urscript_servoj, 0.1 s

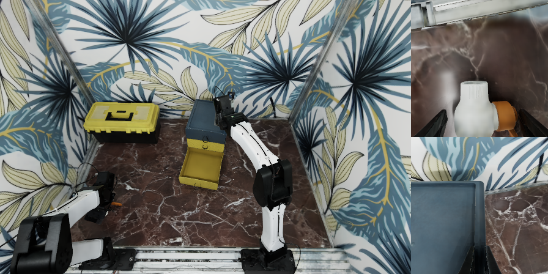R joints 22 117 111 -40 25 23, 535 -164 239, 74 -14 -66, -19 -98 0, 11. L joints 5 75 28 -36 -28 -74, 185 396 26, 7 46 -89, 98 -17 -1, 82. Camera -102 -60 920, 61 0 -79, 0 -100 1
servoj([0.3826, 2.0405, 1.9377, -0.6975, 0.4384, 0.4036]) # right
rq_move(225) # right
servoj([0.0893, 1.3049, 0.4876, -0.6203, -0.4826, -1.2892]) # left
rq_move(30) # left

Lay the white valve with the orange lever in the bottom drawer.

rq_move(255) # right
servoj([0.0963, 1.3084, 0.4708, -0.5864, -0.4794, -1.2683]) # left
rq_move(31) # left
